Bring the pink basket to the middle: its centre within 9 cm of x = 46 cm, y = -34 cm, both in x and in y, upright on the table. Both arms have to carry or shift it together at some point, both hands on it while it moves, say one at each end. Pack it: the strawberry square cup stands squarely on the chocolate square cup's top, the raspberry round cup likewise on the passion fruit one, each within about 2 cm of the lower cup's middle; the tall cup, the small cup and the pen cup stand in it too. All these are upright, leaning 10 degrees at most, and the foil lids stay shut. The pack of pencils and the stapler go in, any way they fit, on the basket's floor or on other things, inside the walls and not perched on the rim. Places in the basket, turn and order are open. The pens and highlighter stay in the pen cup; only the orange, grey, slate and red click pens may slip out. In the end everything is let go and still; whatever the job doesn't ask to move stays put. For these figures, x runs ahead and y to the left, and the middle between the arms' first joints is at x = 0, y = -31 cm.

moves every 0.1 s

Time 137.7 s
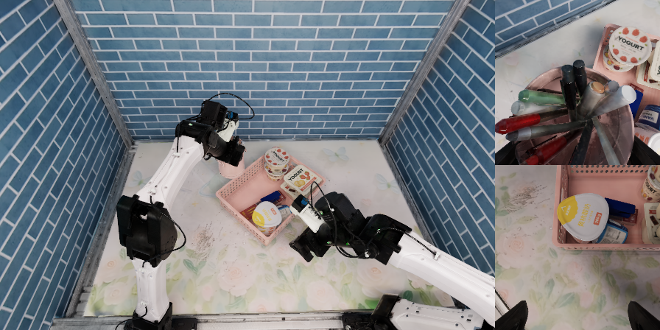C550 R541673333458582539568501573092 L490662396525583549589500454089

L564492491502493499490
L552490494503493498490
L539490497503492498490
L517489500503492499490
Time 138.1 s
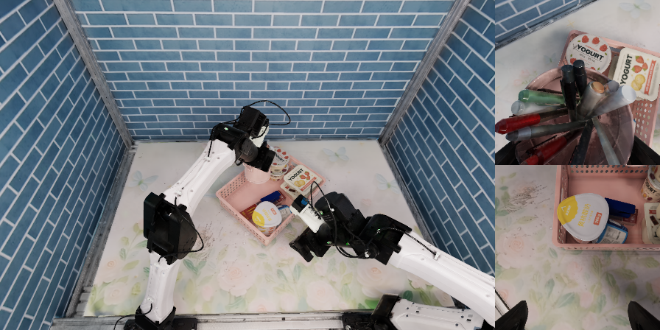C550 R541673333458582539568501573092 L511663392527584548588499453089

L502488503504492499490
L493487505504493500490
L493486505504495499490
L494486505504496499490
